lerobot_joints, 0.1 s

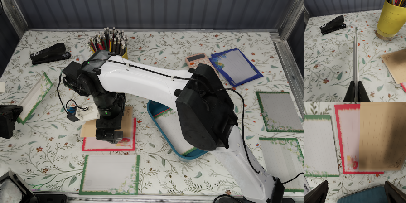R joints 61 132 119 -77 1 -30, 213 85 87, 0 -2 -100, 100 3 0, 89. L joints 45 45 24 -28 48 40, 234 359 143, 83 -23 -50, -26 -97 1, 4. Camera -129 -41 704, 57 3 -82, 2 -100 -2
{"right_j1.pos": 61.1, "right_j2.pos": 131.8, "right_j3.pos": 118.5, "right_j4.pos": -77.4, "right_j5.pos": 1.1, "right_j6.pos": -29.8, "right_grip.pos": 99, "left_j1.pos": 44.8, "left_j2.pos": 44.7, "left_j3.pos": 23.8, "left_j4.pos": -28.3, "left_j5.pos": 48.3, "left_j6.pos": 40.5, "left_grip.pos": 4}

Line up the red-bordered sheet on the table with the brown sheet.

{"right_j1.pos": 61.0, "right_j2.pos": 131.3, "right_j3.pos": 118.4, "right_j4.pos": -77.6, "right_j5.pos": 1.0, "right_j6.pos": -29.9, "right_grip.pos": 100, "left_j1.pos": 44.8, "left_j2.pos": 44.7, "left_j3.pos": 23.8, "left_j4.pos": -28.3, "left_j5.pos": 48.3, "left_j6.pos": 40.5, "left_grip.pos": 0}
